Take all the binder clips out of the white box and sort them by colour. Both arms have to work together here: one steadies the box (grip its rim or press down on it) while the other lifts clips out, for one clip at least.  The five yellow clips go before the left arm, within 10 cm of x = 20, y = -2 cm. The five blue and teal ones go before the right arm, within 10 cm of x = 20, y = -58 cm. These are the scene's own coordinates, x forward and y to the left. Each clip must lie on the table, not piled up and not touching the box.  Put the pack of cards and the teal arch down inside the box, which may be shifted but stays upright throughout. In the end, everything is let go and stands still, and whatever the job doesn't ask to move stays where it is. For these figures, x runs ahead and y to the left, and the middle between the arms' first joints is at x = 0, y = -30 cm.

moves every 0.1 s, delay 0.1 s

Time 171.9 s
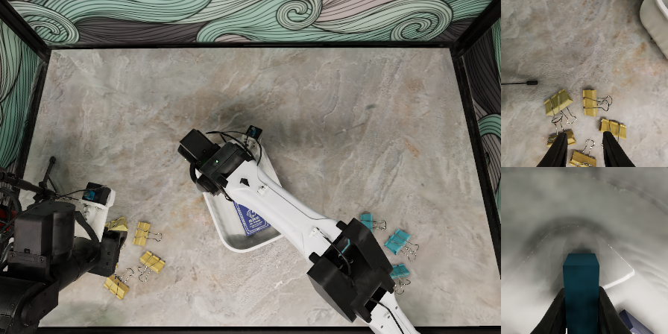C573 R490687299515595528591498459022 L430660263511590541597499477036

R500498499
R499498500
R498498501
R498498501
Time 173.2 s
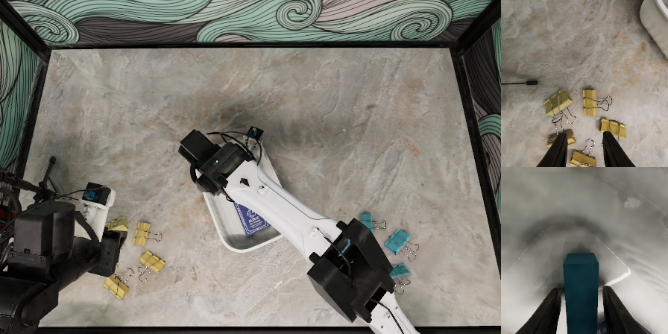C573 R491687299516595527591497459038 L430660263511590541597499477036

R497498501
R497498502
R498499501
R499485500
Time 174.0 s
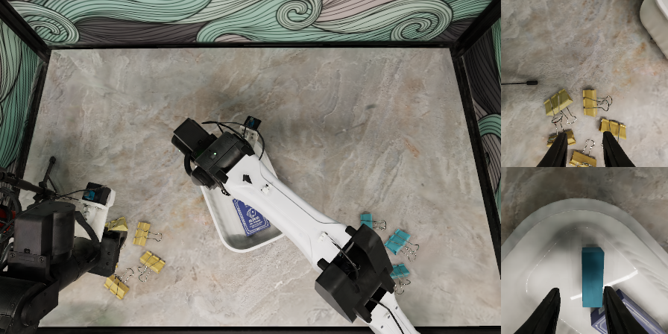C573 R488671301510594532591504459039 L430660263511590541597499477036

R536473482495497495500
R546489478494496493500
R546494484496496496500
R544496490499496499500
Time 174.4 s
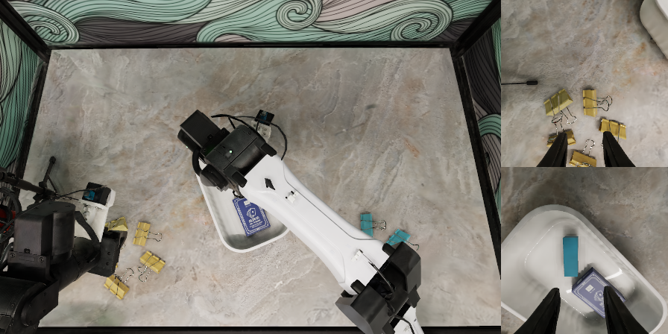C573 R499662294514595527592497461039 L430660263511590541597499477036

R542500492500496500500
R526503498501496501500
R524504499502496502500
R526506497502495502500
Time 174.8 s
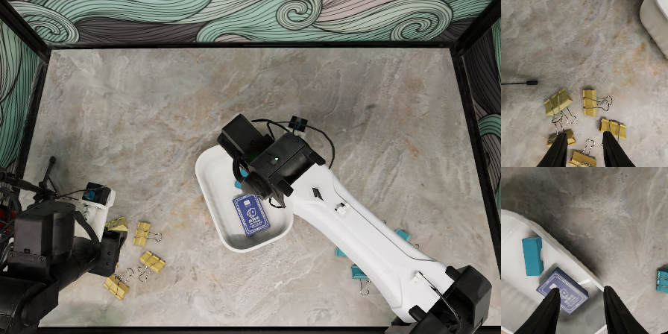C573 R511660291514595528593497463039 L430660263511590541597499477036

R532507493501496501500
R536502494501496501500
R536501496502495502500
R529504496501495501500
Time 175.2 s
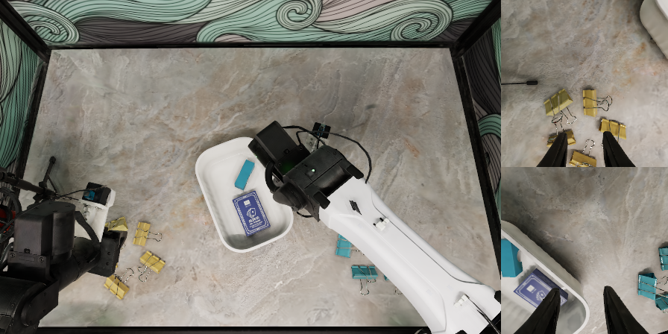C573 R524660287513595528594497465039 L430660263511590541597499477036

R531505494501494501500
R531506494501493501500
R524507495500494500500
R526505496500495500500
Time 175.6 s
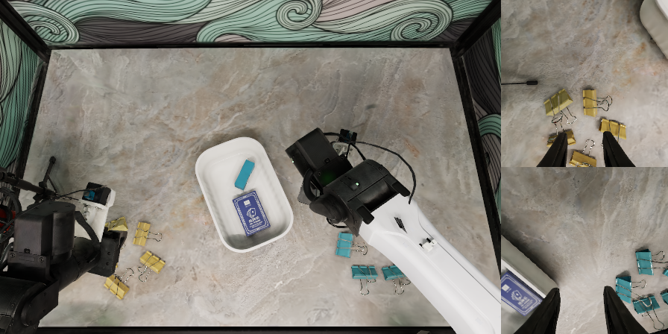C573 R536660283512595528594498467039 L430660263511590541597499477036

R526506496500494500500
R532508491499493500500
R535506492500493500500
R531504494501493501500
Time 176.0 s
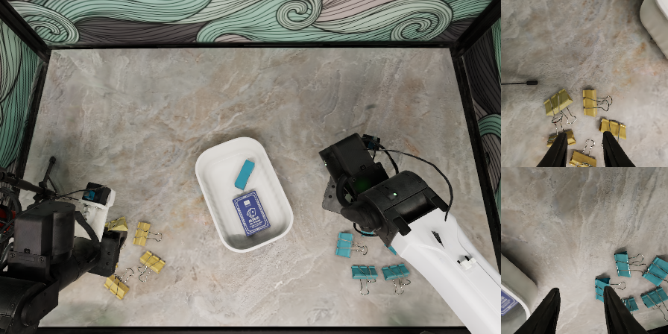C573 R546659280511595528595498470039 L430660263511590541597499477036

R527506494500492501500
R525507495500492500500
R523508495499492500500
R522507495500492500500
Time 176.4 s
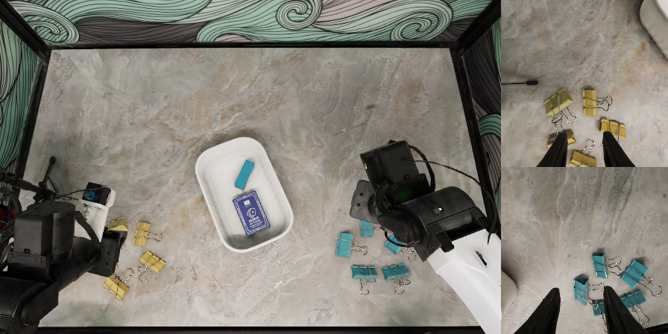C573 R556659277509595529596498474039 L430660263511590541597499477036

R521507496500491501500
R519507496500491501500
R517507497500492501500
R509507499500493500500
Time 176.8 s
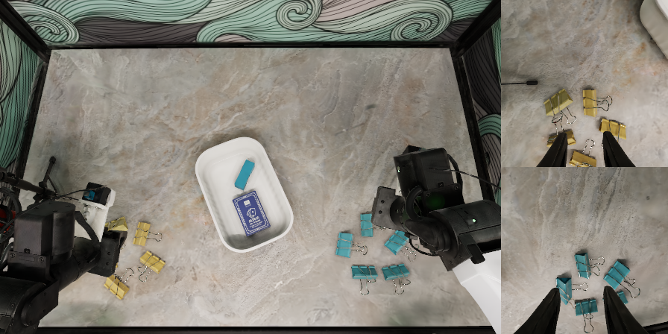C573 R564659275508595529598499478039 L430660263511590541597499477036

R507508500500493500500
R507508500499494501500
R509508500499495501500
R506507501500496501500
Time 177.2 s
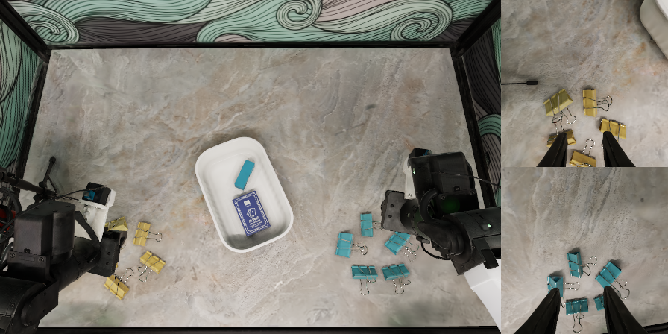C573 R567659274507595529598499482039 L430660263511590541597499477036

R504507500500495501500
R505508499500496501500
R507508500500496501500
R506507500500497501500
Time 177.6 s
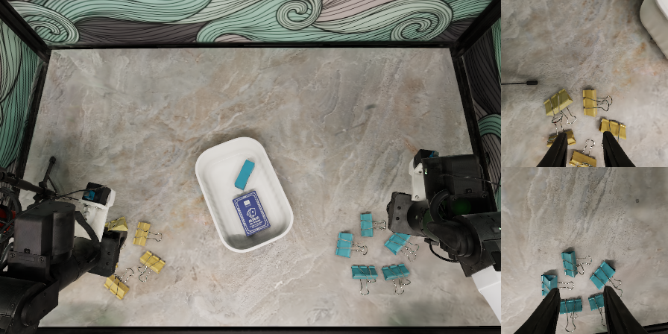C573 R569659273506595529599498484039 L430660263511590541597499477036

R503507502500497501500
R500507502
R499508502
R499508502
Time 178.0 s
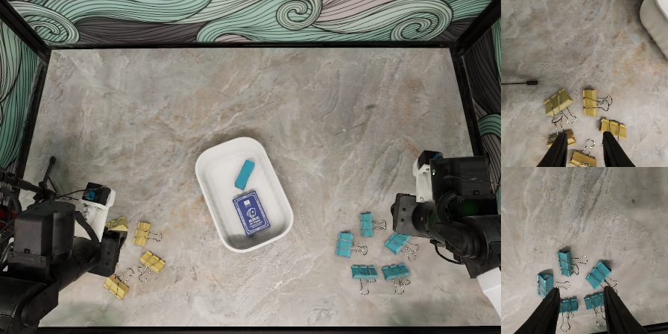C573 R570659273506595530599498485039 L430660263511590541597499477036

R499508502
R500507503
R500505503
R500503503
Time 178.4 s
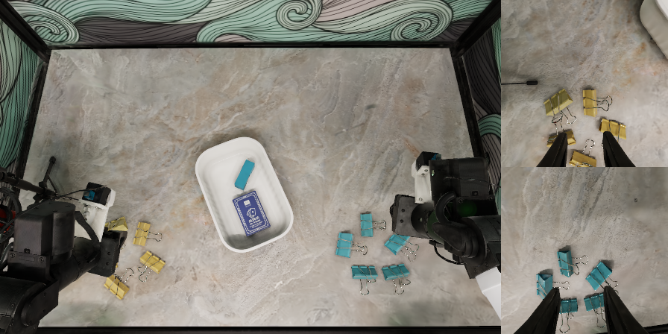C573 R570660273505595530599499486039 L430660263511590541597499477036

R499503502
R499503501
R500502500
R500502500
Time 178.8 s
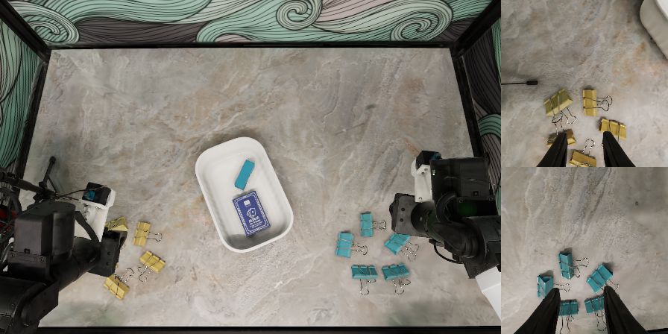C573 R570660274505595531599500486039 L430660263511590541597499477036

R500502499
hold
hold
hold
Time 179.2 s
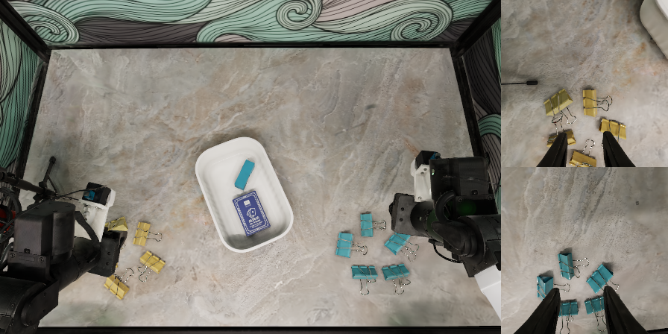C573 R570660274505595530599500486039 L430660263511590541597499477036

hold
hold
hold
hold
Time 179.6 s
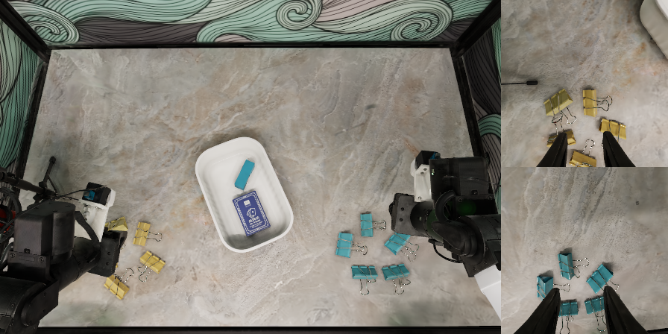C573 R570660274505595530599500486039 L430660263511590541597499477036

hold
hold
hold
hold
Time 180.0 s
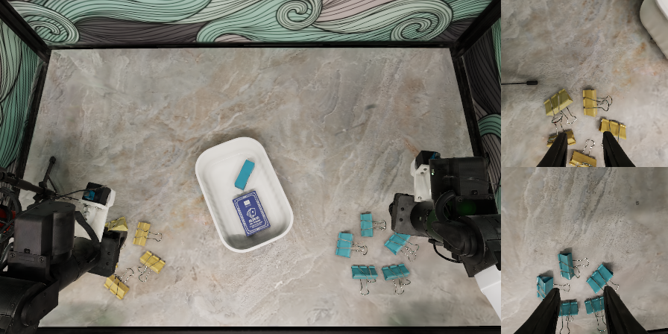C573 R570660274505595530599500486039 L430660263511590541597499477036

hold
hold
hold
hold
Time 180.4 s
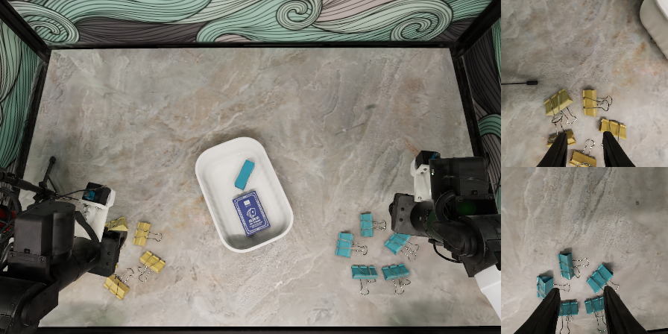C573 R570660274505595530599500486039 L430660263511590541597499477036

done
